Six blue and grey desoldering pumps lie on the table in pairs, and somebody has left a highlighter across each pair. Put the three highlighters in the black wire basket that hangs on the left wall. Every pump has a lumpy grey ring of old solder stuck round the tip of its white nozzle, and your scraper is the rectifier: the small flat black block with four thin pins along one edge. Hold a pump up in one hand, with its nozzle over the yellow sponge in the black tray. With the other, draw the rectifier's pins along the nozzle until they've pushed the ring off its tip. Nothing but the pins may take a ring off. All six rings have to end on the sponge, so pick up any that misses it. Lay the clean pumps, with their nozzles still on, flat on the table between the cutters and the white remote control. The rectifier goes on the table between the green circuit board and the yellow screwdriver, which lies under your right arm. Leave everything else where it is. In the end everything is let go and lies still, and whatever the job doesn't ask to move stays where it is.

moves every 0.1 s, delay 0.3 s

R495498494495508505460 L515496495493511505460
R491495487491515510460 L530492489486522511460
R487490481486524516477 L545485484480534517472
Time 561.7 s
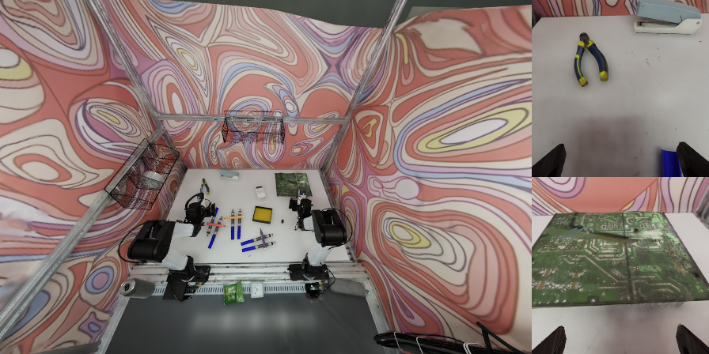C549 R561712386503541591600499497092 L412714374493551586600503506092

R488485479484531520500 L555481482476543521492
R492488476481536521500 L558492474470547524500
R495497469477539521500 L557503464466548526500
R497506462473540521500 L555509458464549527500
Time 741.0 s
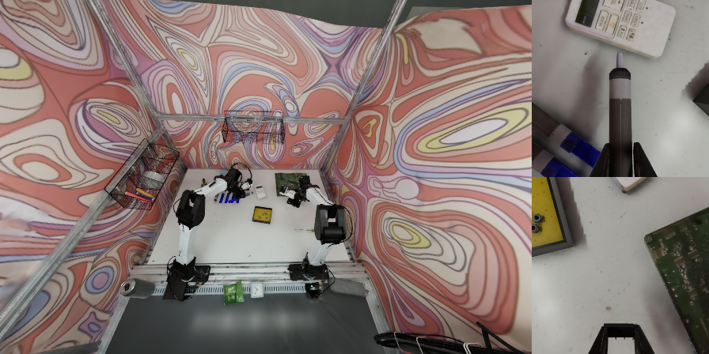C549 R550711380474594521533489594024 L471716396529591531575499433018

R527540474482493484490 L491511541511453496490
R515539477486495491490 L490518530510468498490
R509531480490497495490 L492515521510480499490
R506527481490498497490 L495511519510488500490
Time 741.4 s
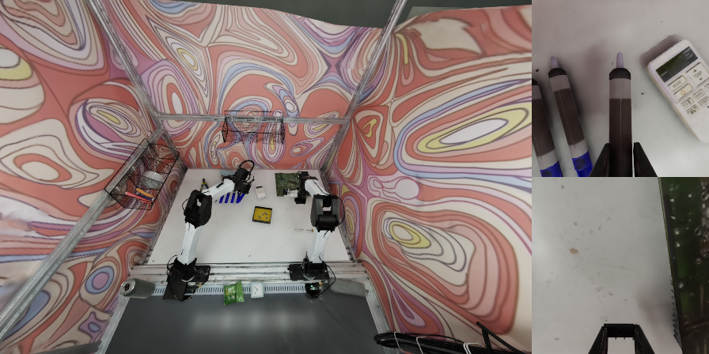C549 R562720380497600508522492597024 L472720408510589545598499479018

R504522482491499498490 L497506516510492500490
R503520482491499499490 L498502515510494501490
R503518480490499499490 L498501512508495501490
R503516479490499499490 L497501510507496502490
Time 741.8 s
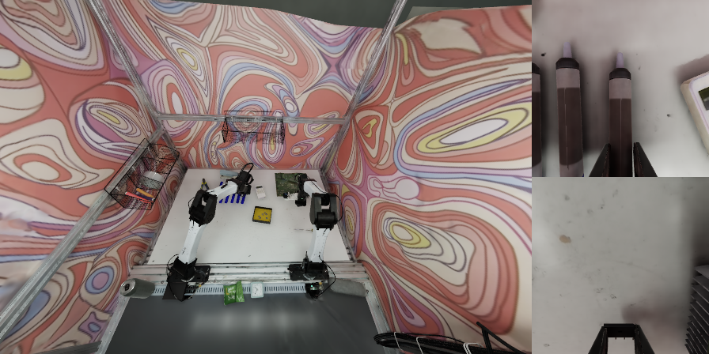C549 R563723380500600508521492597024 L471726410507588547599498489018

R503516479489499499490 L497501509506497502490
R503516479489499499490 L497500509506497503490
R502516478489499499490 L497500508505497503490
R502513480490499499490 L496500508505497503490
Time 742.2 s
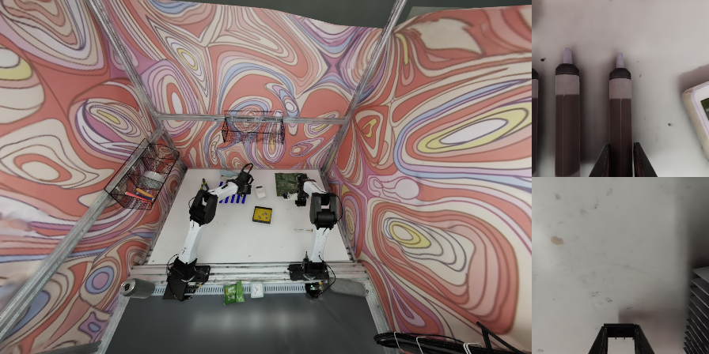C549 R563724381500600509521491597024 L471726411507586550599498490018

R501507484493500499490 L496500508505497503490
R501502491496500499490 L497500506504497502490
R500500496 L498499504503498502490
L499499503
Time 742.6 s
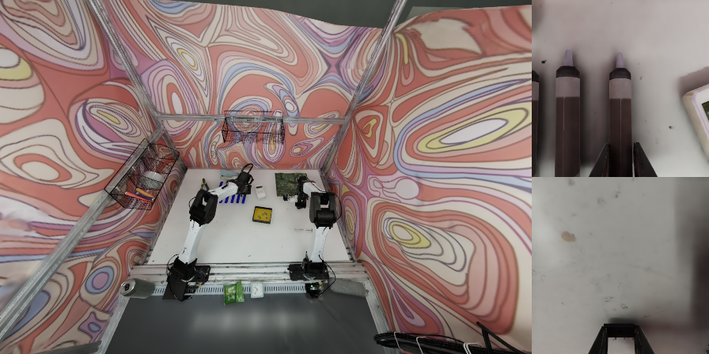C549 R563728377501600501520498598024 L471727412506586551600499491018

L499498502
L500498501
L500498501
L500498501
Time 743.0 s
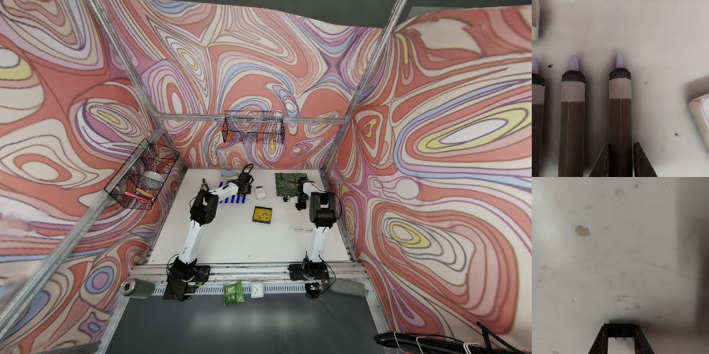C549 R564728375501600499520500598024 L470727412503585553600501492018

L500498501
L501498501
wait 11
R500500501500500500518 L500498501501500499514
R500499501500500500518 L500498501501500499514
R500499501500500500515 L500498500500500499512
hold
R500492501 L499491498
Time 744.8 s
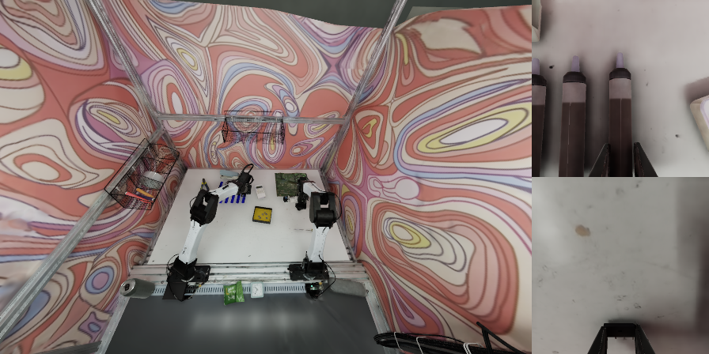C549 R564728375501600499520500598040 L470726413503584554600501493030

R500484501 L499482497
R500474500 L498470492
R500467498 L497458489
R501458494 L493446480
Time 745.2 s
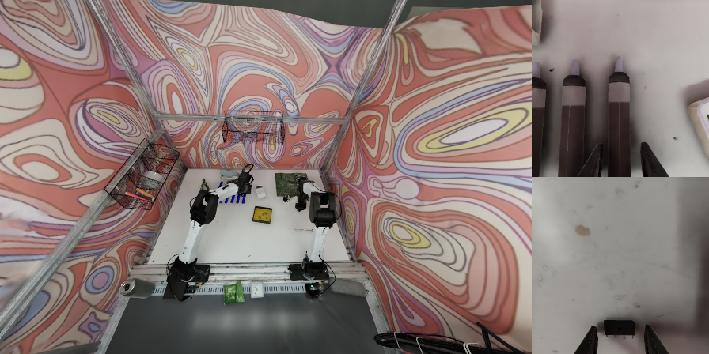C549 R564727376501600499520500598040 L470727413503584554600501493031

R501450491 L490439473
R500449490 L488447469
R500453489 L490459470
R500465489 L493475476
